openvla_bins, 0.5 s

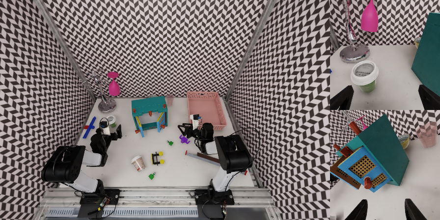R 108 102 898, -75 -38 55, 62 -12 77, 53. L -341 105 904, 5 -66 75, 100 2 -4, 93. Camera 878, -1 -64 -77

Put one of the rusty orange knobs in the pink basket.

115 134 131 111 97 113 124 128 128 128 128 128 128 253
